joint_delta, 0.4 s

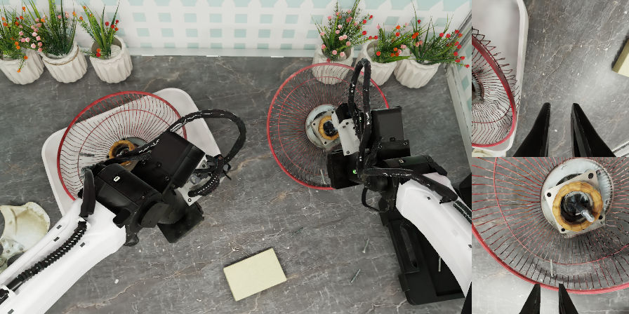R joints 8 101 69 -27 -8 -2, 424 -222 97, 48 20 -85, 24 -97 -10, 18. L joints -37 99 84 -55 2 20, 314 69 149, 24 -20 -95, -81 -58 -8, 18. Camera 72 1 867, 43 -3 -90, -2 -100 2

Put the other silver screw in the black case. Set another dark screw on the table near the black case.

R506516502518493500499 L622488500462574664501
